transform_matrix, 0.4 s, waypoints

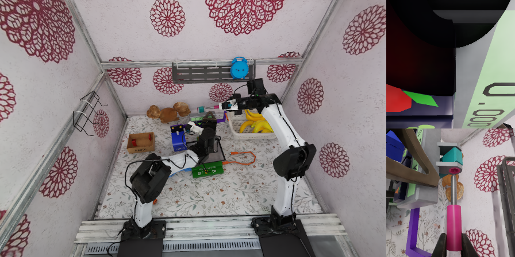R 488 -92 325, 43 75 -51, 69 9 72, 15. L 449 -23 276, 99 -13 2, -2 -1 100, 72. Camera -121 67 881, 64 -1 -77, -3 -100 -2
right matrix: -0.582 0.693 0.425 0.488 0.655 0.089 0.750 -0.092 0.482 0.715 -0.506 0.325; gripper: 0.015
left matrix: 0.133 -0.020 0.991 0.449 0.991 -0.013 -0.134 -0.023 0.015 1.000 0.018 0.276; gripper: 0.072

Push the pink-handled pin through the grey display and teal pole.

right matrix: -0.595 0.682 0.426 0.488 0.642 0.083 0.762 -0.086 0.484 0.727 -0.487 0.328; gripper: 0.000
left matrix: 0.133 -0.019 0.991 0.449 0.991 -0.014 -0.133 -0.023 0.016 1.000 0.017 0.277; gripper: 0.030
